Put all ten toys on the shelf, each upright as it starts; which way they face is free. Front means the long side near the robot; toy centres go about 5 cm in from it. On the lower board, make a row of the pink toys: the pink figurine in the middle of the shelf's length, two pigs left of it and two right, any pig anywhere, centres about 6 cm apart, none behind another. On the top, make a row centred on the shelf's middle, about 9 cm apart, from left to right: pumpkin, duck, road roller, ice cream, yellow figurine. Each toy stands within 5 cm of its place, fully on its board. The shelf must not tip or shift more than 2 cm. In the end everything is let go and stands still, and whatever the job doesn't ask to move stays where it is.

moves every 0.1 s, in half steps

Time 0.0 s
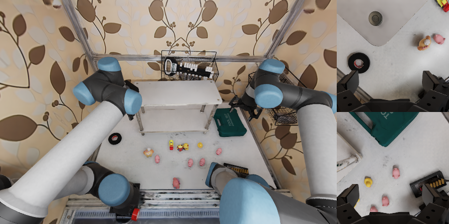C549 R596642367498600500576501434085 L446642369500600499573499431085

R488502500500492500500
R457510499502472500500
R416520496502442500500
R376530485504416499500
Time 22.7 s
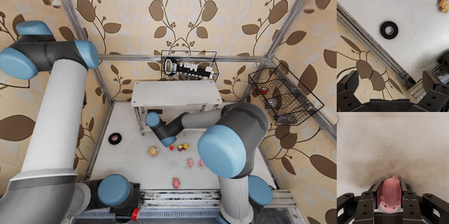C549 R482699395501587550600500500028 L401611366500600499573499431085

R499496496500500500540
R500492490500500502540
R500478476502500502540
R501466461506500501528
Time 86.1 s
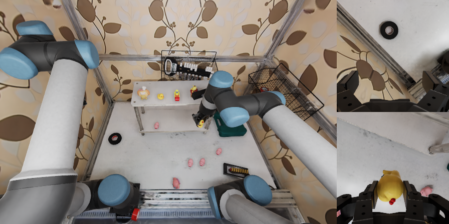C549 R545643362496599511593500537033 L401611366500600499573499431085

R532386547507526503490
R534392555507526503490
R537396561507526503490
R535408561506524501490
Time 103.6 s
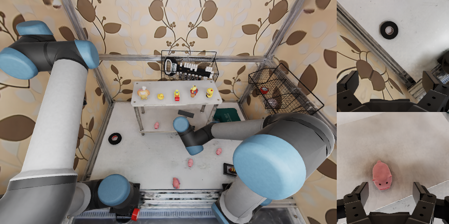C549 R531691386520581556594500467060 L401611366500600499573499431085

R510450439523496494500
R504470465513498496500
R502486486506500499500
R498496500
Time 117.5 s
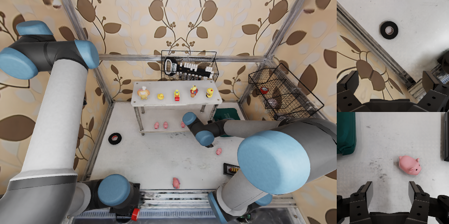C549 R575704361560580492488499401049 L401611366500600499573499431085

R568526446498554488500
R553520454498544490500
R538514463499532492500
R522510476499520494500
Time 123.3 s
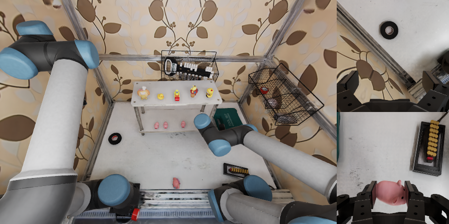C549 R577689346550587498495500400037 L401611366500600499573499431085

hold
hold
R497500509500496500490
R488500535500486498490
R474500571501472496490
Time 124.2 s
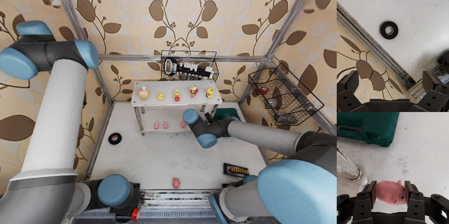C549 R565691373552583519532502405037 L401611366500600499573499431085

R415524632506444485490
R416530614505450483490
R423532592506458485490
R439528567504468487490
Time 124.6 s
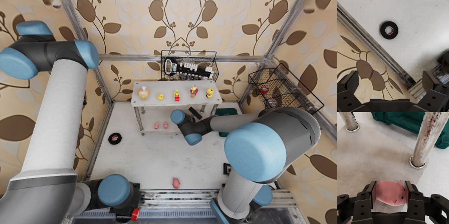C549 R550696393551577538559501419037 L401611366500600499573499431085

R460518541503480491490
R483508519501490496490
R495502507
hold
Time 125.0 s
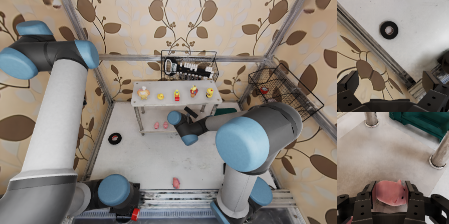C549 R547698396550576542564500423037 L401611366500600499573499431085

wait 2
R500502500
R500504500
R500506500
R500504500
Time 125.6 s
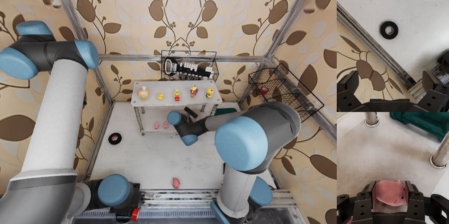C549 R546698397550576542564500423037 L401611366500600499573499431085

R500504498
R502504498
R502506498
R502506500
R502506500
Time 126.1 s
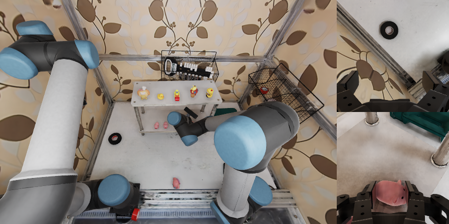C549 R546699397550575542564500423037 L401611366500600499573499431085

R502506498
R502504498
R502506498
R502506498
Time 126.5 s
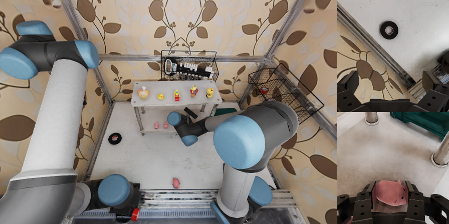C549 R546699397550575542564500423037 L401611366500600499573499431085

R502506498
R500500500
hold
hold
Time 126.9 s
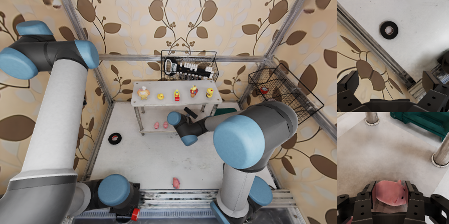C549 R546699397550575542564500423037 L401611366500600499573499431085

hold
hold
R500502498500500500535
R500500498500500500535
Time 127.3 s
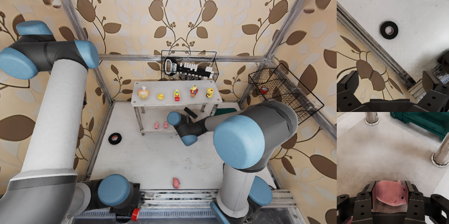C549 R546699397550575542564500423041 L401611366500600499573499431085

R497496496500500500535
R493490493500500500526
R490472477504496497515
R490456463507494495500
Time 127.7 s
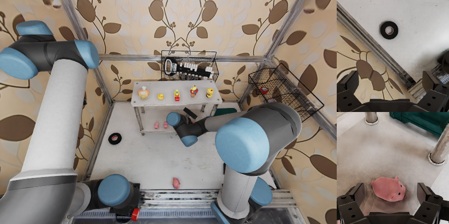C549 R545697394551575543565500424071 L401611366500600499573499431085

R498444443510490490500
R507442434512488488500
R508462454508490490500
R503480481505494495500
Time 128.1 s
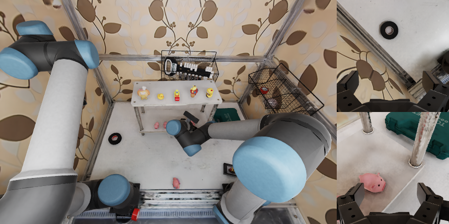C549 R546689385552569550570500428071 L401611366500600499573499431085

R498496502
hold
hold
hold
R485502484498494502500
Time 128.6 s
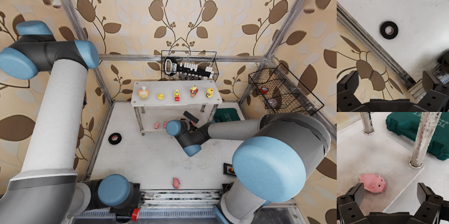C549 R546689385552569551570500429071 L401611366500600499573499431085

R449510442490472504500
R404522379481444507500
R375532315475416508500
R372538264471396509500
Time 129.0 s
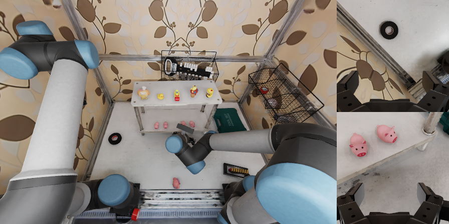C549 R529693360528577558592496461071 L401611366500600499573499431085

R391538235473384507500
R423536231474384504500
R460530253480394503500
R488524299486412502500
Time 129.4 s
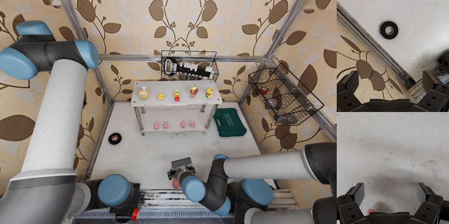C549 R516700314486586550595498530071 L401611366500600499573499431085

R502514370492442503500
R502506443496474503500
R500500488
hold
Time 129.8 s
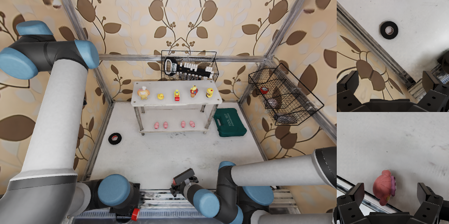C549 R516701302476587544588500547071 L401611366500600499573499431085

hold
hold
R496506499500500500492
R492512499500500500492
R488516500500500500494
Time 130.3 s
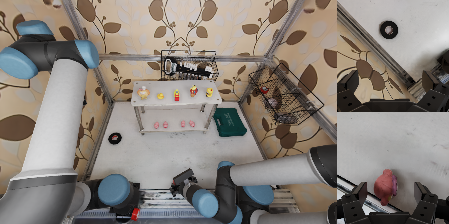C549 R515702302476587544588500547064 L401611366500600499573499431085

R490510500
R492508499
R492508501
R492510503
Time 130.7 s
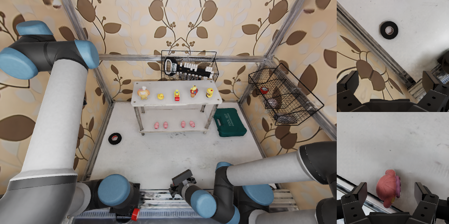C549 R514704302476587544588500547064 L401611366500600499573499431085

R492510503
R494506501
R496506501
R496506503
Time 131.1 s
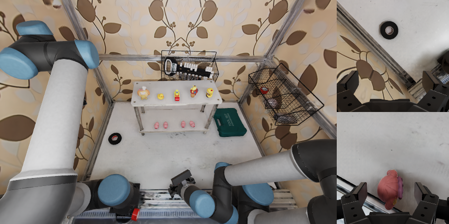C549 R513705302476587544588500547064 L401611366500600499573499431085

R497508505
R497508505
R498506502
R500506502
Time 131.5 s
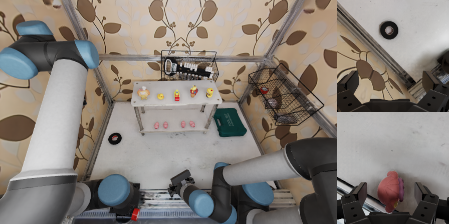C549 R513707303476586544588500547064 L401611366500600499573499431085

R500506502
R500506502
R500506500
R500506500
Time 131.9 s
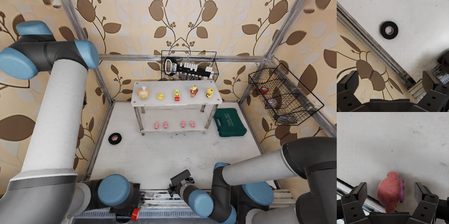C549 R513707303476586544588500547064 L401611366500600499573499431085

R500508502
R500508502
R500508502
R500506502
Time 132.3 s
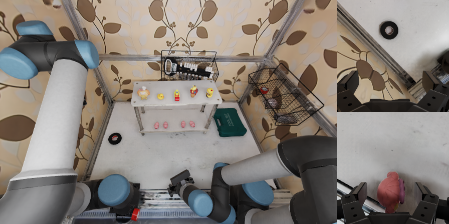C549 R512708303476586544588500547064 L401611366500600499573499431085

R500506502
R500506500
R500506500
R502504500
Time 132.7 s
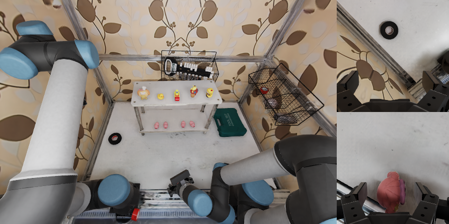C549 R512709303476586544588500547064 L401611366500600499573499431085

hold
hold
hold
hold
R500500500500500500460
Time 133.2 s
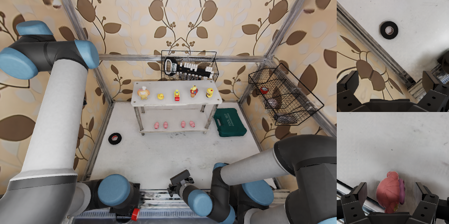C549 R512709303476587544588500547063 L401611366500600499573499431085

R500500500500500500460
R500500500500500500460
R500500500500500500460
R500500500500500500462
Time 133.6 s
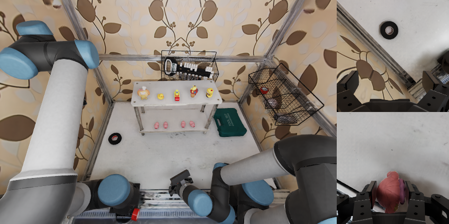C549 R512709303476586544588500547038 L401611366500600499573499431085

R500500500500500500462
R500498500500500500462
hold
R500488502
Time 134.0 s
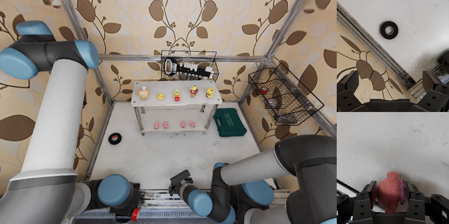C549 R512709303476587544588500547038 L401611366500600499573499431085

R501480504
R504460524500502500490
R507450543
R510436569498504500490
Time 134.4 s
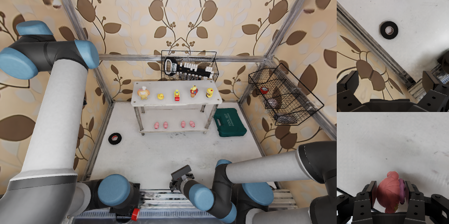C549 R514702308477587544589500546038 L401611366500600499573499431085

R512434579498504498490
R509432588498506498490
R507434588500506500490
R504438583
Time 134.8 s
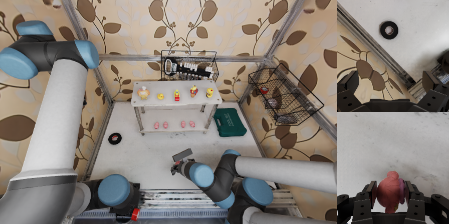C549 R516691324479588544590500543038 L401611366500600499573499431085

R503444577500504500490
R500466547
R499484520
R498496500
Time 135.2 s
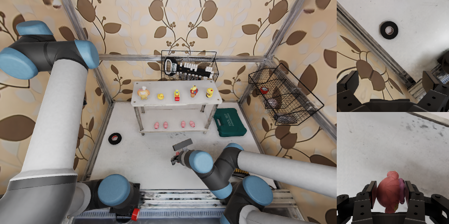C549 R516685331480588544591500542038 L401611366500600499573499431085

R498496500
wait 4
R497496517500504500490
R486492561500518500490
R479490623500536500490
R474496681500552500490
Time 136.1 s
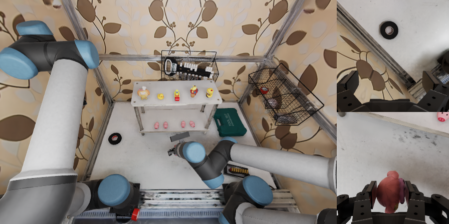C549 R513684346487588546596500528038 L401611366500600499573499431085

R484508716502558500490
R495526728502560500490
R511538715504558501490
R518544677504548501490
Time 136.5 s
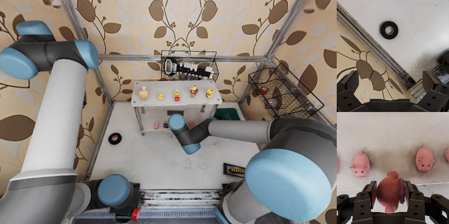C549 R512688385504587549600500492038 L401611366500600499573499431085

R520534616502532500490
R511518551500514500490
R504504513
hold
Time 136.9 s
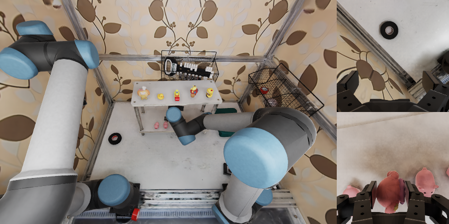C549 R514691395509587549598500482038 L401611366500600499573499431085

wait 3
R500504500
R500506500
R500508500
R500504498
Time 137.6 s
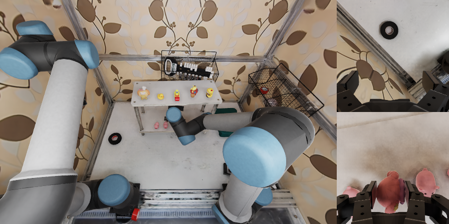C549 R514692396509587549598500482038 L401611366500600499573499431085

R502504498
R502504498
R502506498
R500506498
R500506498
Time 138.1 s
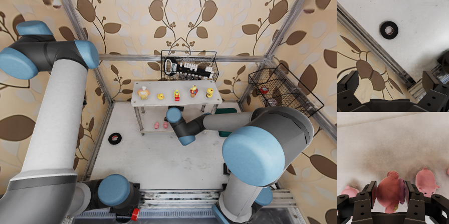C549 R514693396509587549598500482038 L401611366500600499573499431085

R500506500
R500506500
R500506498
R500500500
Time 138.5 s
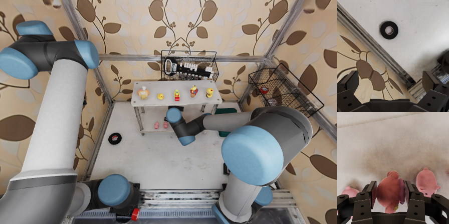C549 R514693396509586550598501482038 L401611366500600499573499431085

hold
hold
hold
hold
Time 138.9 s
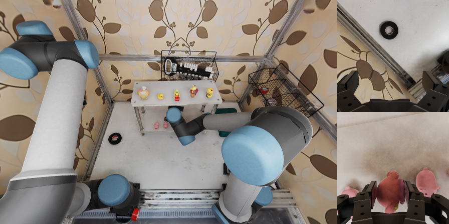C549 R514693396509587549598500482038 L401611366500600499573499431085

R500500500500500500532
R500500500500500500532
R499496496500500500532
R498490490500500500524
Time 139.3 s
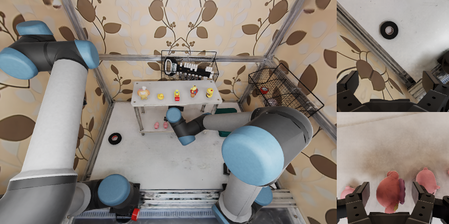C549 R514693395509587549598500482063 L401611366500600499573499431085

R497480484506500499513
R497474480514500498500
R496468478526500496500
R497464480532500495500
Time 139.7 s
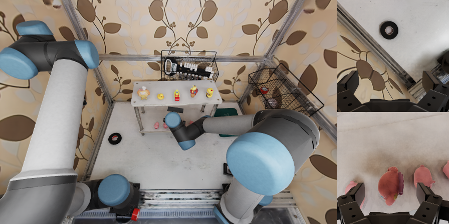C549 R514688392510581558598500482070 L401611366500600499573499431085

R497462482537500494500
R497462484537500494500
R498466488534500494500
R498468490530500495500
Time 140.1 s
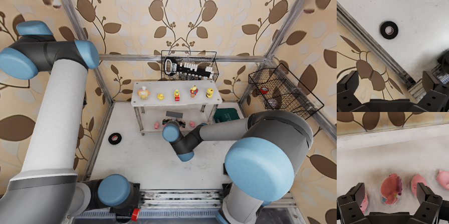C549 R513681390513566574598501482070 L401611366500600499573499431085

R499482494518500497500
R499492496508500497500
hold
hold
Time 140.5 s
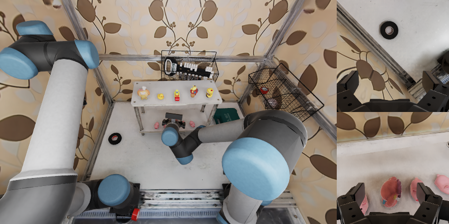C549 R513680389514562577598500482070 L401611366500600499573499431085

hold
hold
hold
hold
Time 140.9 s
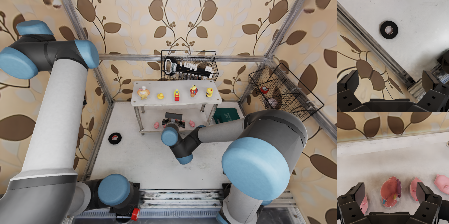C549 R513680389514562578598500482070 L401611366500600499573499431085

hold
hold
hold
hold
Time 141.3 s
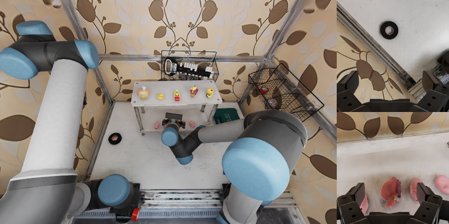C549 R513680389514562578598500482070 L401611366500600499573499431085

hold
hold
hold
hold
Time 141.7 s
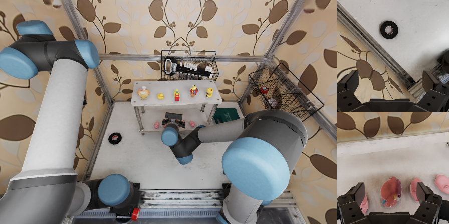C549 R513680389514561578598500482070 L401611366500600499573499431085

done
